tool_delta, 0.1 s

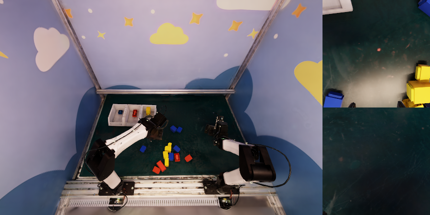R 393 846 486, 20 62 76, 97 2 -26, 97. L -37 781 394, 9 95 30, 98 -3 -18, 40. Camera 908, 0 78 63, 100 0 0

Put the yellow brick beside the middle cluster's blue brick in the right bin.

R500500500500500500500 L476527514506496495499
